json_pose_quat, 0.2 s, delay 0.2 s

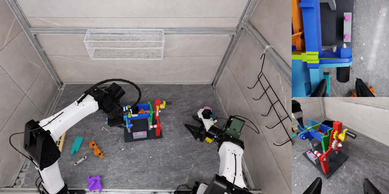R 287 -287 217, 65 72 -25, 74 -67 0, 60. L 312 51 170, 7 -26 -96, -99 -14 -4, 44. Camera -115 -77 873, 65 1 -76, 1 -100 0
{"right": {"position": [0.287, -0.287, 0.217], "rotation": [0.249, -0.722, -0.318, -0.561], "gripper": 0.060}, "left": {"position": [0.312, 0.051, 0.170], "rotation": [0.075, 0.748, -0.650, 0.115], "gripper": 0.044}}

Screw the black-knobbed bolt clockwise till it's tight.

{"right": {"rotation": [0.250, -0.722, -0.318, -0.561]}, "left": {"position": [0.306, 0.058, 0.168], "rotation": [0.083, 0.750, -0.649, 0.099]}}
